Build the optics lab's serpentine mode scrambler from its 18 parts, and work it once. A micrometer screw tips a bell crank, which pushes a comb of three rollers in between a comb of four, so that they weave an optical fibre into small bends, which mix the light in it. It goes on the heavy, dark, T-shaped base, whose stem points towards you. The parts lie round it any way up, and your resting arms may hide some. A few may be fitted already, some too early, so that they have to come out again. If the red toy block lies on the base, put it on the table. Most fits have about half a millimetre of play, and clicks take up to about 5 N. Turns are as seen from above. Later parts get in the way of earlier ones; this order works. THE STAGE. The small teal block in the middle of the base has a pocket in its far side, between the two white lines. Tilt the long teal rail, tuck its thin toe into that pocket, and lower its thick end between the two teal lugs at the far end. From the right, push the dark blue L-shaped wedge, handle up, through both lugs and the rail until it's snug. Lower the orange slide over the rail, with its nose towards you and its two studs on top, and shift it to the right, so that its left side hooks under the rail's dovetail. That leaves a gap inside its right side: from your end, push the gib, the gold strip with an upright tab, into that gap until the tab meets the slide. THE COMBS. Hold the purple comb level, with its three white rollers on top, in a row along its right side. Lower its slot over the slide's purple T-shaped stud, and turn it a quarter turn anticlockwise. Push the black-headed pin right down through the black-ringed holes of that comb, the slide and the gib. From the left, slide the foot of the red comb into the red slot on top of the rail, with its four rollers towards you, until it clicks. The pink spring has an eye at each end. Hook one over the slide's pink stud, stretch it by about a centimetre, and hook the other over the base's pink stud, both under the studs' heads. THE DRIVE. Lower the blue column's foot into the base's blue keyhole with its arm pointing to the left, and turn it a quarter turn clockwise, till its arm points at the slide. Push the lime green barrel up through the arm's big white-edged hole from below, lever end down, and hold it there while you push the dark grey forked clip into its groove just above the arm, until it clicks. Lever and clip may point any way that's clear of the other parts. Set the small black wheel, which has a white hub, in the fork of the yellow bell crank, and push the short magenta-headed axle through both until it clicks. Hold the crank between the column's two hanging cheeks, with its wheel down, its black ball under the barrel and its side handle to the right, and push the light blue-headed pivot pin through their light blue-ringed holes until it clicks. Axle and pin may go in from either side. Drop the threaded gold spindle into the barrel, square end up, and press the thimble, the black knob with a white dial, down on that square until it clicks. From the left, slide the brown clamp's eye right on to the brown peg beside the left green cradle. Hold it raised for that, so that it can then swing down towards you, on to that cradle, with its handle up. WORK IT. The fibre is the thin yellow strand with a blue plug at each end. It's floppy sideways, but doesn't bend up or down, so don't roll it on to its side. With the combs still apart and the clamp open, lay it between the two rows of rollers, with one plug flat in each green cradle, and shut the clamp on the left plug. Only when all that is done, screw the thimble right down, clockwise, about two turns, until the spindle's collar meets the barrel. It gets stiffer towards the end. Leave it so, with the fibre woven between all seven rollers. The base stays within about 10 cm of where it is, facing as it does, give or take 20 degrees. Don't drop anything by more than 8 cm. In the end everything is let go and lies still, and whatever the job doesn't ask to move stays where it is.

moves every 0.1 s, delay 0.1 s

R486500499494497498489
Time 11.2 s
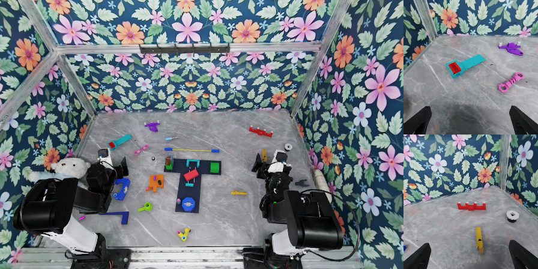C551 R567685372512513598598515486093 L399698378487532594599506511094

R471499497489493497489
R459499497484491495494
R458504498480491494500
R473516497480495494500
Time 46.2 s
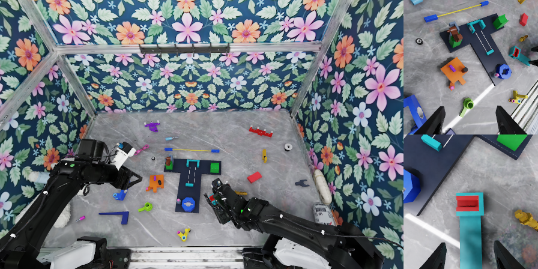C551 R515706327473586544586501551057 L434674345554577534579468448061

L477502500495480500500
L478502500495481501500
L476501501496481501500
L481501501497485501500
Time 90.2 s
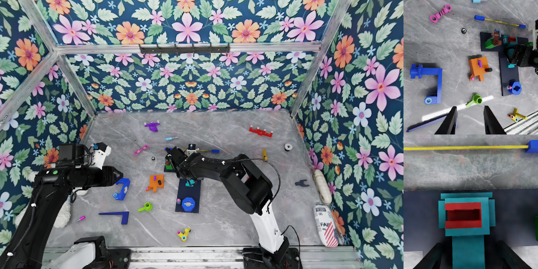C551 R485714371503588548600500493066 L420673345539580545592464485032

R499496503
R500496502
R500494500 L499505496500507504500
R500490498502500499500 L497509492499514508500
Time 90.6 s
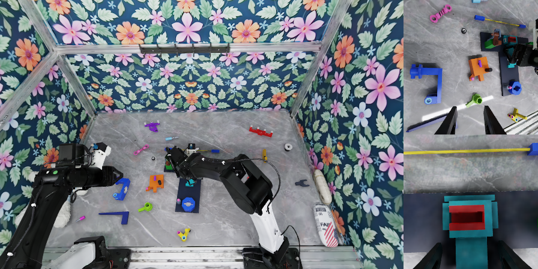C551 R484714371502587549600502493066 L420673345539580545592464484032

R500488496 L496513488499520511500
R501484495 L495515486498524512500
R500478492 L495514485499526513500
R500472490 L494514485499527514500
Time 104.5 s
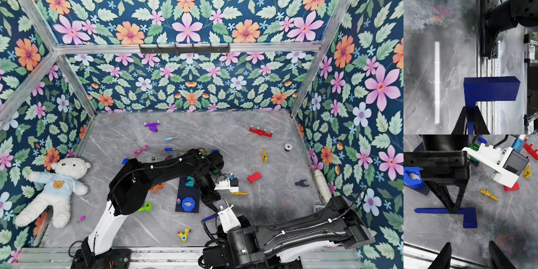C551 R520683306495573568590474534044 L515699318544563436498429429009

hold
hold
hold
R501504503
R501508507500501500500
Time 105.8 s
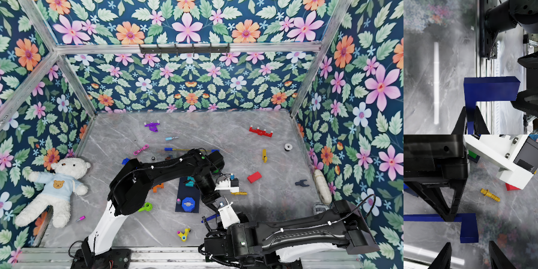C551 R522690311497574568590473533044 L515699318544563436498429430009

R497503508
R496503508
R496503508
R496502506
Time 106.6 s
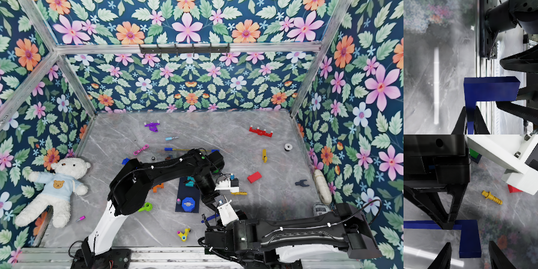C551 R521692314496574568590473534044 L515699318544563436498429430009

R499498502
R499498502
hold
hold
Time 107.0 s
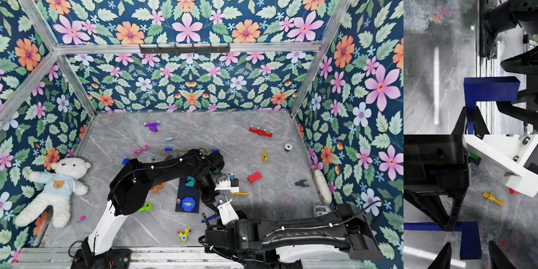C551 R521692314495573568591475534044 L515699318544563436498429430009

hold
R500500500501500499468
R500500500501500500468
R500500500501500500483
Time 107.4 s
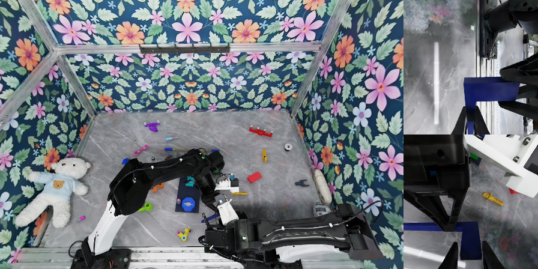C551 R521692314495573568591474534021 L515699318544563436498429430009

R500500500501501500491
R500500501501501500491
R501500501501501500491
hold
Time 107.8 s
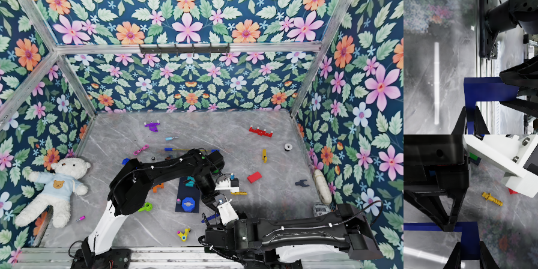C551 R521692314496573568590474534021 L515699318545563436498429429009

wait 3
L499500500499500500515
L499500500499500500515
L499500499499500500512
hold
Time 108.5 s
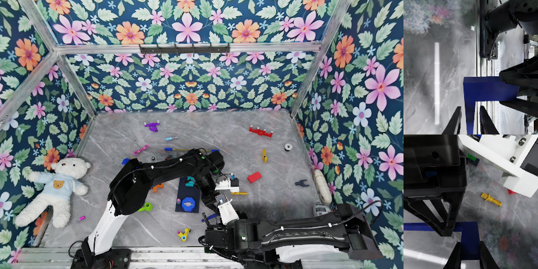C551 R521691315496572569591474532021 L515699318545563436498429429023

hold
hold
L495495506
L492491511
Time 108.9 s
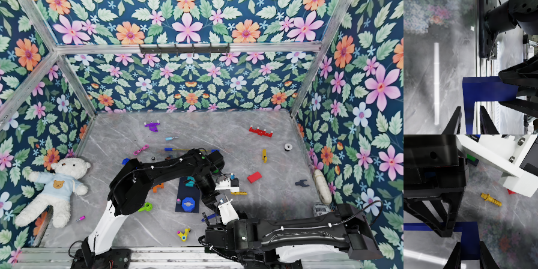C551 R521691315496572569591474532021 L515699318545562436498429430023

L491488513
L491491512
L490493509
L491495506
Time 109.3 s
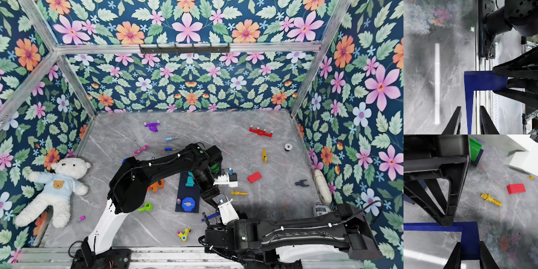C551 R521691315496572569591474532021 L513695322545562436498429430023

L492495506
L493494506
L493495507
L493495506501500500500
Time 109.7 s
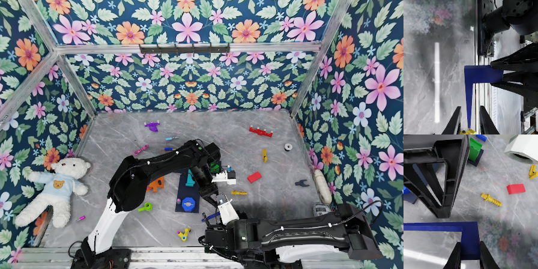C551 R521691315496572569591474532021 L512693324545562436498429430023

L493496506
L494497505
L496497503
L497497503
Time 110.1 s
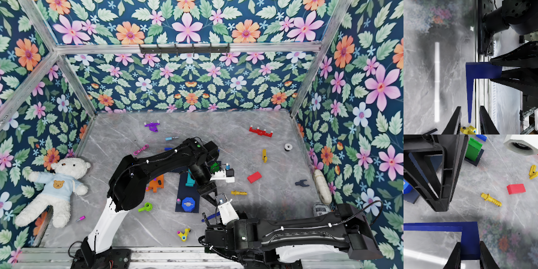C551 R521692314496572569591474532021 L511693325545562436498428430023

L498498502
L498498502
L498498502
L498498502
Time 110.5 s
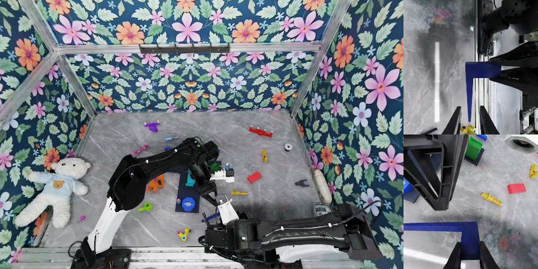C551 R521692314496573569591474533021 L511692325545562435498428430023

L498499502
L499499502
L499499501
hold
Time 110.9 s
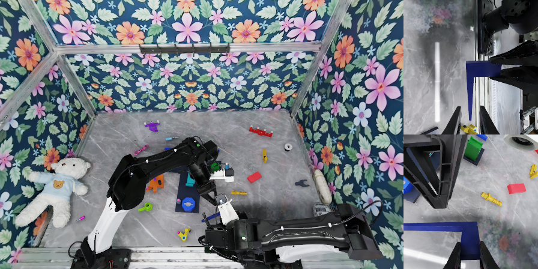C551 R521692314496573569591474533021 L510692325545562436498429430023

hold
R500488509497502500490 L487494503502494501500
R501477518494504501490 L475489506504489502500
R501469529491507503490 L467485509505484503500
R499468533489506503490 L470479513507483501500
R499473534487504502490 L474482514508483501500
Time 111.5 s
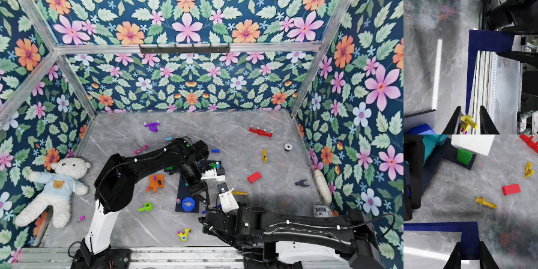C551 R523684323501577564595479524021 L500689326550565443508430429023

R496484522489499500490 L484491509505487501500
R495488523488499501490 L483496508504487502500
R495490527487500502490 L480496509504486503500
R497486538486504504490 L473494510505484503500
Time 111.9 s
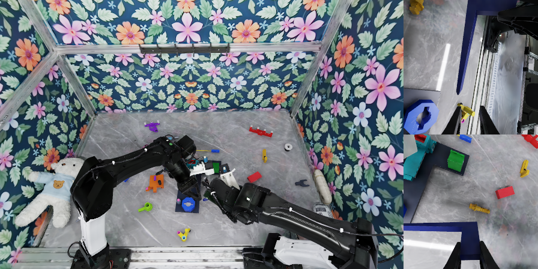C551 R524679331505584553596481521021 L493687328555568451519433428023

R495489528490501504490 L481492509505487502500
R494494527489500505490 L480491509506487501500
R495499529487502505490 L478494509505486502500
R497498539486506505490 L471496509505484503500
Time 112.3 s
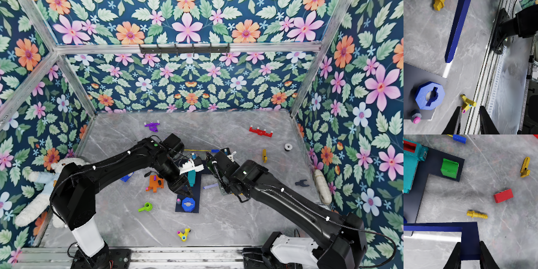C551 R524677342505590543598486517021 L485684330559571462530437429023

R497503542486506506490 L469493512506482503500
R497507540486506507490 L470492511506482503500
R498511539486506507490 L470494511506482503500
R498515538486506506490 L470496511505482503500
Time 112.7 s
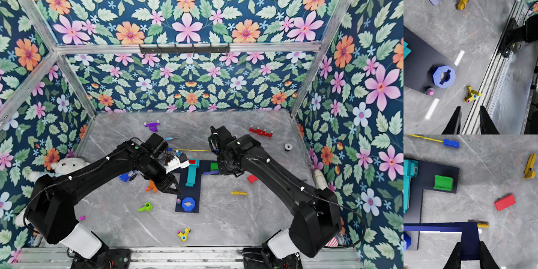C551 R525679357505596529599492508021 L474680332563574476544441432023

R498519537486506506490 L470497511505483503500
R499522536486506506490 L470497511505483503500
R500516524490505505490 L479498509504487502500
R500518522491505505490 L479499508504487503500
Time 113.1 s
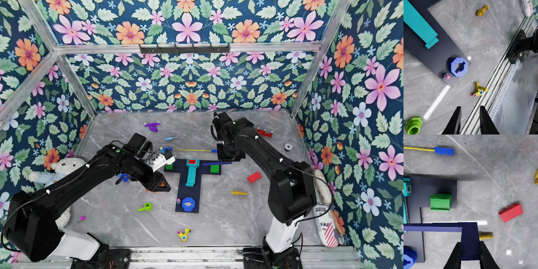C551 R525686369503599516600496501021 L464678335564576490556445437023

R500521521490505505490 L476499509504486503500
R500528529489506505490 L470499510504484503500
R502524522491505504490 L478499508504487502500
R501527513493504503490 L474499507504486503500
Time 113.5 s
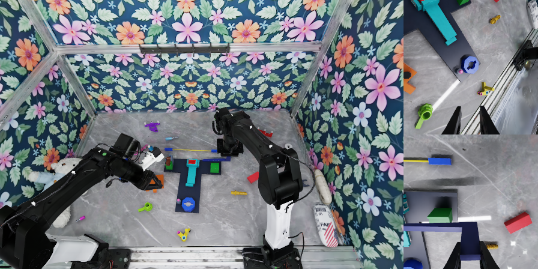C551 R525694377501600507600499495021 L456676337563578502565449443023

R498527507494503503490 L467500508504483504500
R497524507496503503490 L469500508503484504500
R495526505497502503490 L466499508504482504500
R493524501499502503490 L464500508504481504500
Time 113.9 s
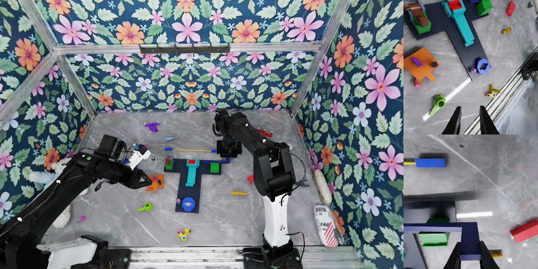C551 R524700378501600502600499495021 L448675340560579514573453451023

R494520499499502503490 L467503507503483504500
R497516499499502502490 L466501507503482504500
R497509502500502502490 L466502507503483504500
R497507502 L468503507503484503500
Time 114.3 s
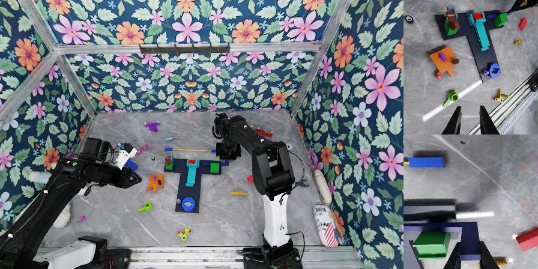C551 R524704378500600503600500495021 L436674342553580528583458463023

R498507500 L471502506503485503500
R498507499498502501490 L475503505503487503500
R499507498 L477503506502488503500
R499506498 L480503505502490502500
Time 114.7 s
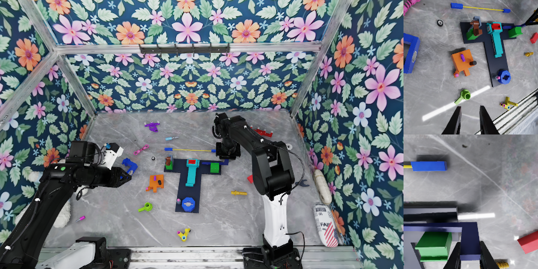C551 R524704378499600503600501494021 L427673343547580537588461474023

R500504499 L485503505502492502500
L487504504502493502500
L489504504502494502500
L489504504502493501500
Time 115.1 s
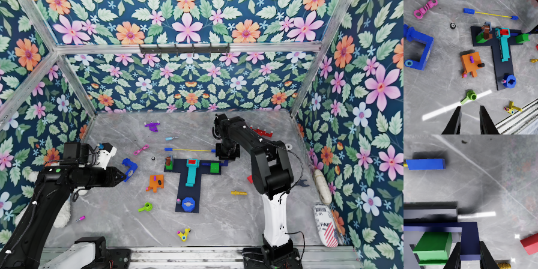C551 R523705377499600501600501493021 L423673344543580541590462479023

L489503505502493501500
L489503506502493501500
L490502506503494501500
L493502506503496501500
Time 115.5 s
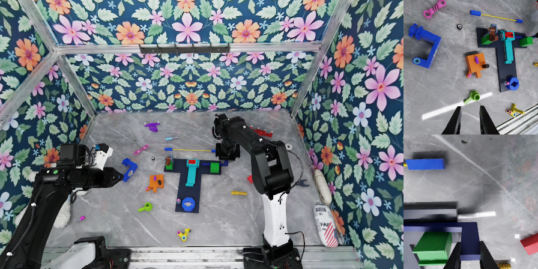C551 R523706377499600501600501493021 L421674344541581543591463483023

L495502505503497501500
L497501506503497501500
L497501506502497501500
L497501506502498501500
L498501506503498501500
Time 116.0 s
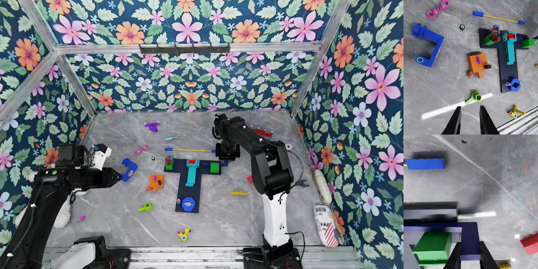C551 R523706377499600501600501493021 L420674344540581543592463484023

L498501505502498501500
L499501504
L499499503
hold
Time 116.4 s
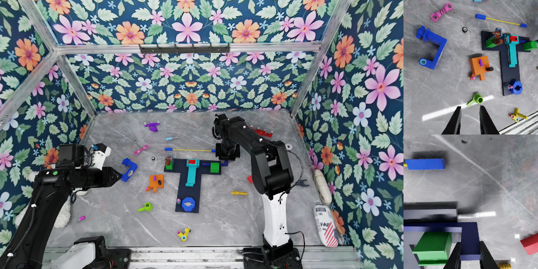C551 R523706377499600501600501493021 L419674345538580546592464486023

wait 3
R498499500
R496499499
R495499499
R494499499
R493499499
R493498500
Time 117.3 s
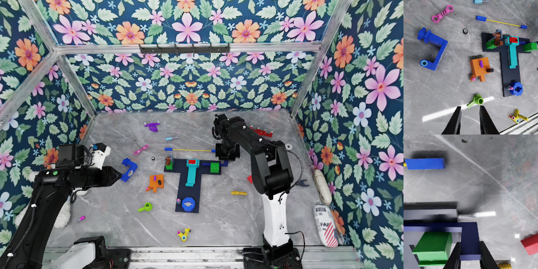C551 R523706377499600501600501493022 L419674345538580546592464486023

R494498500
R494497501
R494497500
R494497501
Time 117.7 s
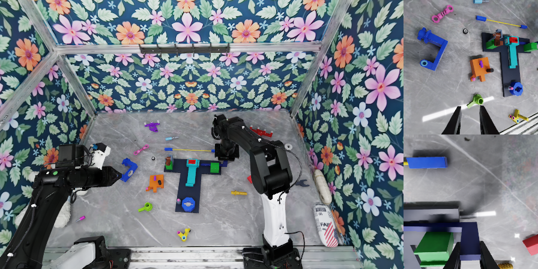C551 R522706377499600501600501493022 L419674345538580546592464486023

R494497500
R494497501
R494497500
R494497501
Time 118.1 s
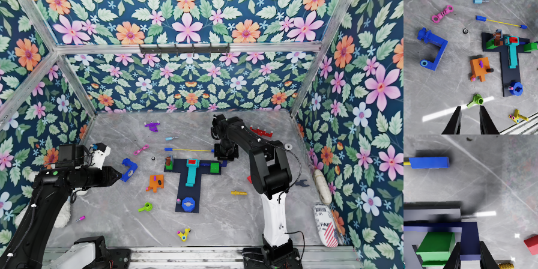C551 R522706377499600501600501493022 L419674345538580546592464486023

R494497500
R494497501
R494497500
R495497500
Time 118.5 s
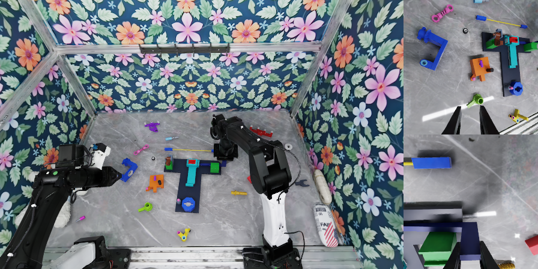C551 R521706377499600501600501493022 L419674345538580546592464486023

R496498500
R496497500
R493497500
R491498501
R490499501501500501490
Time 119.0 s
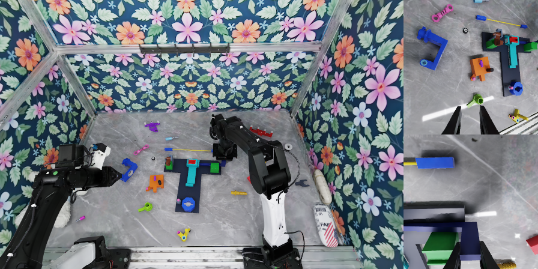C551 R520705378499600501600501493022 L419674345538580546592464486023

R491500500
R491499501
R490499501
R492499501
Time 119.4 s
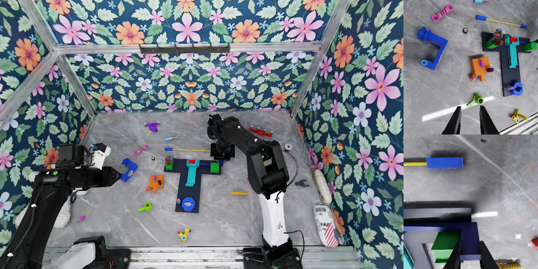C551 R517705378498600502600502493022 L419674345538580546592464486023

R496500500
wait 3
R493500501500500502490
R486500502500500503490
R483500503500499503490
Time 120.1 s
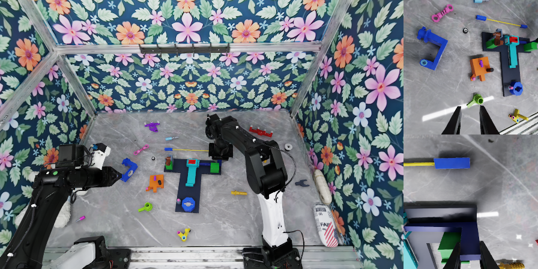C551 R515706378498600502600502493022 L419674345538580546592464486023

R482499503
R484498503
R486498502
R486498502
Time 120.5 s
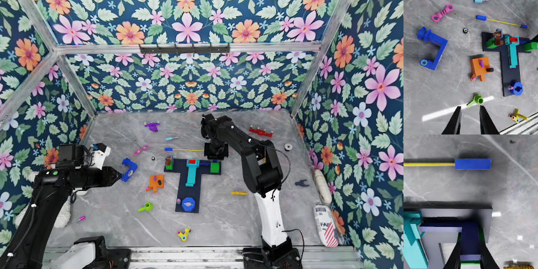C551 R510706378496600501600504494022 L419674345538580546592464486023

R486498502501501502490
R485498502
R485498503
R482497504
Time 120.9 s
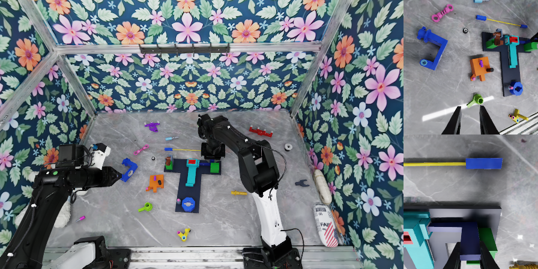C551 R507706379497600501600503494022 L419674345538580546592464486023

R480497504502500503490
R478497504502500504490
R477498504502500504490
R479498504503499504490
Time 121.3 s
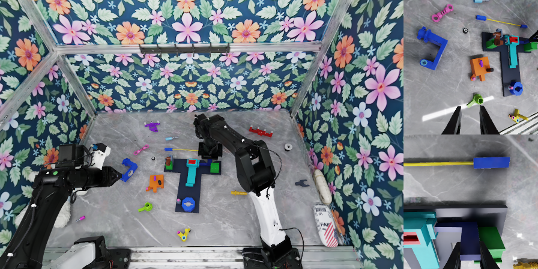C551 R504706379498600500600502493022 L419674345538580546592464486023

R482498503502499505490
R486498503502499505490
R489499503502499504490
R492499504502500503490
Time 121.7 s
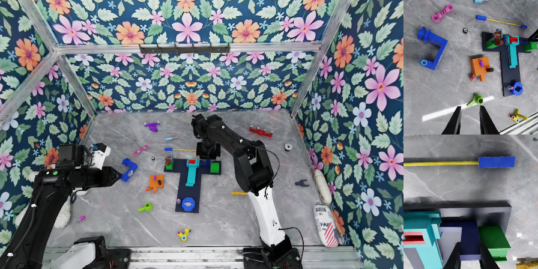C551 R503706379499600500600501493022 L419674345538580546592464486023

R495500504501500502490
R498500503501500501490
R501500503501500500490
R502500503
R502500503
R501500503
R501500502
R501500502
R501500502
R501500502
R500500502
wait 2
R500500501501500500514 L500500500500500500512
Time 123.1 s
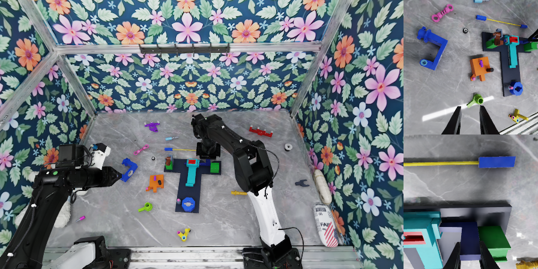C551 R503705379499600500600501493022 L419674345538580546592464486023

R500500501500500500506 L501500500500500500512
L501500500500500500507
R502500498
R501500497
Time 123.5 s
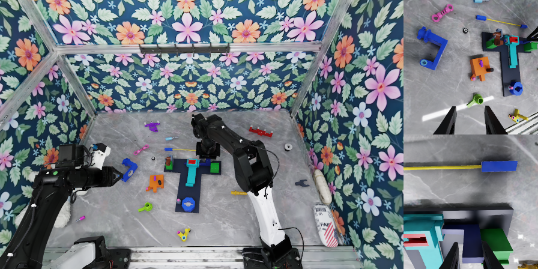C551 R503706380498600502600502493028 L419674345538580546592464486034

R501500497
R502500498
R502500498
R501500498
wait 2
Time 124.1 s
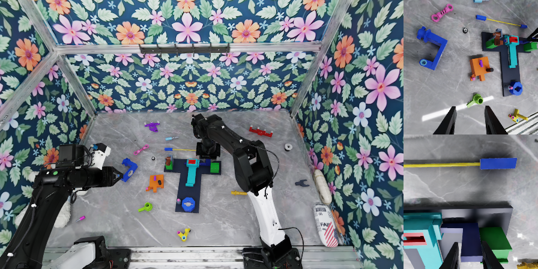C551 R503706379498600500600502493027 L419674345538580546592464486034

R499497500 L511507499506497504500
R499493500 L524514499511495508500
R499490500 L531523499515491512500
R499489501 L525525505517485513500
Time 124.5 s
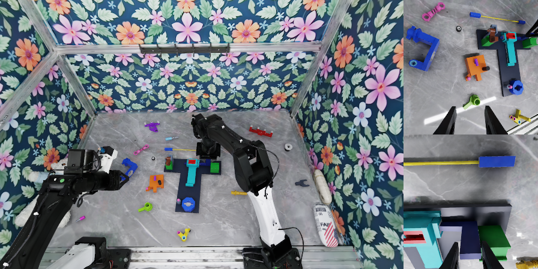C551 R503705379499600500600501493027 L429678341537579549593470478034

R499490500 L510518514515482510500
R499487500 L507516519517479510500
R500484500 L509516520519477510500
R500484501 L511516516518481509500
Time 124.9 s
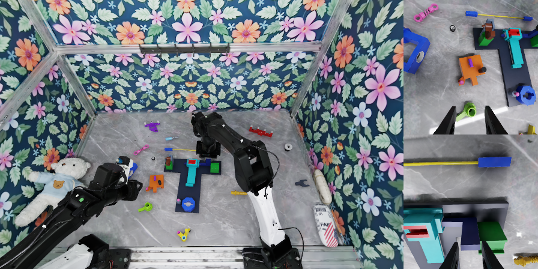C551 R503702379499600500600501493027 L439685341525575561597483481034

R504477498 L511517514519480509500
R509471495501500500500 L510515514522479509500
R509472495 L509509511521482507500
R517469489505500502500 L508508510521483505500
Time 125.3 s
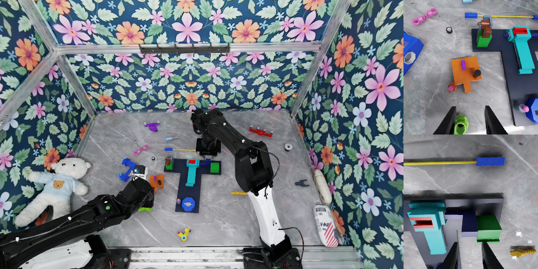C551 R504698378500600499600500493027 L448695340512570570599497486034

R525464485509500504500 L505507511521482505500
R533460480512500505500 L509512508521484506500
R522467491512500505500 L504508506517487505500
R520475493513499505500 L498502513515488502500
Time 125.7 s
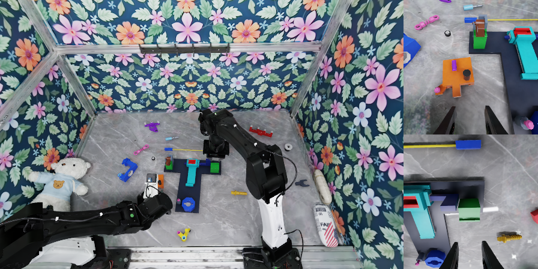C551 R513688370497600503600503492027 L454702340500561580600506495034

R522485490513498505500 L495498518514490500500
R531487481512498504500 L496503520512491501500
R523482491512499504500 L495503516509493502500
R521479494514499505500 L493499511507494502500
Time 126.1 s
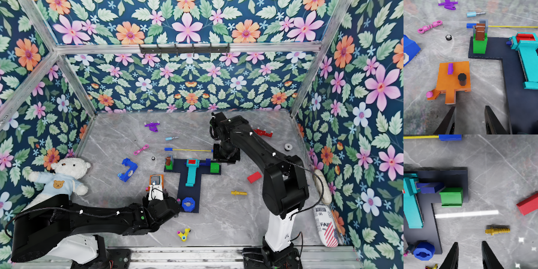C551 R522686363495599509600506492027 L455704343496554584600505502034

R523483491514498505500 L492495507506496502500
R531486482513498505500 L491495505505496503500
R523485489512499505500 L490496505504496503500
R521484490513498505500 L490497504504497504500
